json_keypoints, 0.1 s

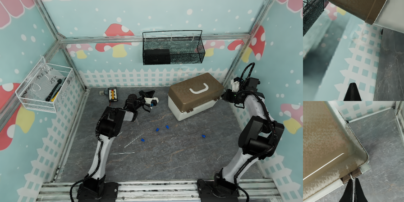R 480 -426 185, 68 19 -71, -11 -93 -36, 0. L 574 14 128, 67 -74 7, -22 -29 -93, 0. Camera -108 29 884, 62 0 -78, -1 -100 -1
{"right": {"points": [398.3, -449.0, 270.2, 480.8, -416.4, 188.8, 478.6, -434.9, 181.6]}, "left": {"points": [493.6, 102.5, 119.6, 571.6, 10.7, 118.8, 576.0, 16.5, 137.4]}}

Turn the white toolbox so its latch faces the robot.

{"left": {"points": [516.6, 78.5, 108.7, 577.3, -24.9, 97.2, 580.7, -23.1, 116.8]}}
